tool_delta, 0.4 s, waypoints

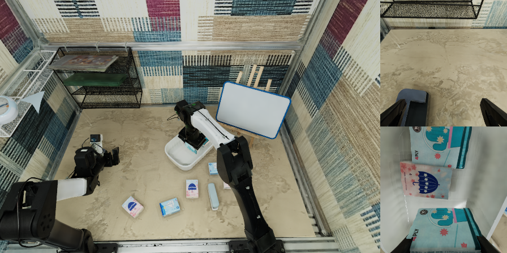R 5 800 525, 0 100 6, 79 4 -61, 62. L -382 795 498, -2 45 89, 100 1 1, 93. Camera 886, 0 78 62, 100 1 0

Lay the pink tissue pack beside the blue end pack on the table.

R435466427520563481460 L500500500
